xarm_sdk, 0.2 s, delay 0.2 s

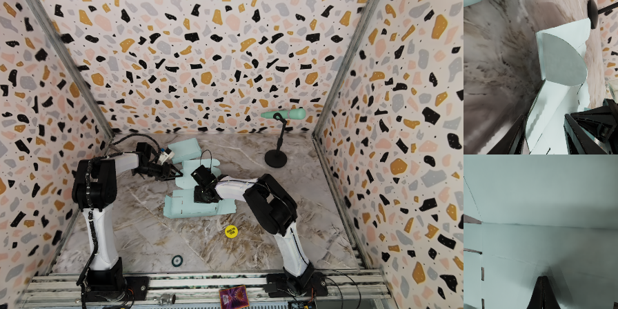R 338 43 16, 32 35 -88, 11 -94 -33, 0. L 441 159 42, 11 -81 -58, -27 -58 76, 39. Camera -142 -67 858, 66 -3 -75, -2 -100 1
right.set_servo_cartesian([338.4, 43.1, 16.3, -159.5, -19.4, -0.6])
right.set_gripper_position(0)
left.set_servo_cartesian([440.6, 158.6, 41.7, 127.1, -16.6, -4.3])
left.set_gripper_position(357)

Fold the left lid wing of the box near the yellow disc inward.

right.set_servo_cartesian([334.4, 33.6, 5.8, -161.7, -17.9, -1.4])
left.set_servo_cartesian([438.5, 152.9, 34.8, 129.2, -16.5, -4.5])
left.set_gripper_position(348)
